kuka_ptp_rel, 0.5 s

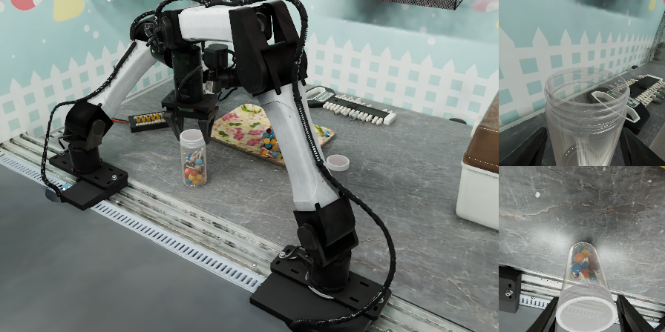R joints 73 122 110 -78 0 53, 123 88 119, 0 -1 -100, 32 -95 1, 55. L joints -1 151 90 58 42 0, 621 193 60, 75 -67 -4, -66 -75 3, 73. Camera -550 -517 629, 69 47 -55, 56 -83 0

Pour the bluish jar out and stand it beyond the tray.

R: PTP_REL {A1 -9.51, A2 -6.23, A3 0.52, A4 -1.53, A5 -6.46, A6 5.90}
R: GRIP(39.8)
L: PTP_REL {A1 -1.36, A2 -23.73, A3 -28.09, A4 -1.21, A5 -2.13, A6 10.63}
L: GRIP(79.6)
